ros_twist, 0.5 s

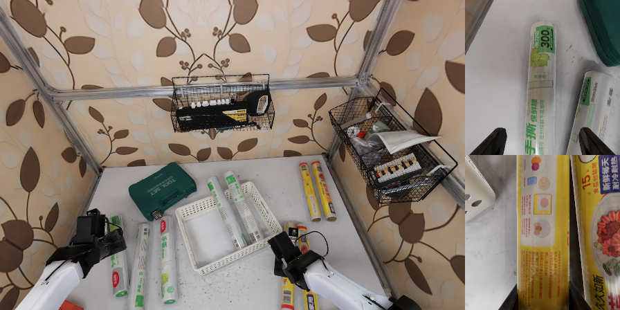R 227 -248 26, 38 -13 -92, -26 -96 3, 39. L 308 343 118, 53 20 -83, 36 -93 0, 69. Camera -55 -57 869, 70 -3 -72, -7 -100 -2

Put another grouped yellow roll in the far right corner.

right_twist: {linear: {x: 0.163, y: -0.052, z: 0.130}, angular: {x: 0.01, y: 0.00, z: 0.09}}
right_gripper: {position: 0.027}
left_twist: {linear: {x: 0.000, y: 0.000, z: 0.000}, angular: {x: 0.00, y: 0.00, z: 0.00}}
left_gripper: {position: 0.070}
